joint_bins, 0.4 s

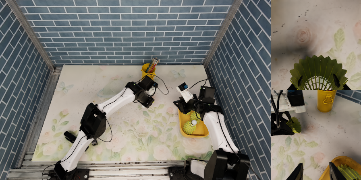R joints -10 73 52 -30 -32 -33, 339 -276 171, 61 43 -66, 57 -82 -1, 43. L joints -46 141 129 -53 4 -1, 395 -116 71, 24 -34 -91, -72 -69 7, 47. Camera -107 -22 926, 57 -2 -82, -2 -100 1

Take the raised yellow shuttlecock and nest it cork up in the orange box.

128 128 128 128 128 128 118 126 127 153 97 142 70 112
